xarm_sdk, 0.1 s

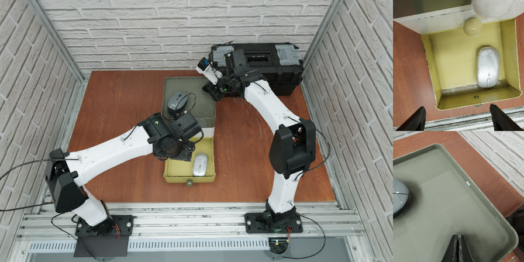R 457 -73 222, 44 62 -66, 83 -55 4, 0. L 213 36 168, 27 -6 -96, -17 -98 1, 75. Camera -141 -39 908, 51 1 -86, -1 -100 -2
right.set_servo_cartesian([457.5, -72.9, 222.4, 176.8, -49.0, 58.7])
right.set_gripper_position(0)
left.set_servo_cartesian([212.7, 36.5, 168.0, 179.2, -16.2, -9.8])
left.set_gripper_position(696)

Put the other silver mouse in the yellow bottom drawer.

right.set_servo_cartesian([448.1, -65.2, 210.8, 181.1, -47.8, 57.1])
left.set_servo_cartesian([207.5, 112.8, 178.3, 180.0, -16.1, -13.2])
left.set_gripper_position(706)
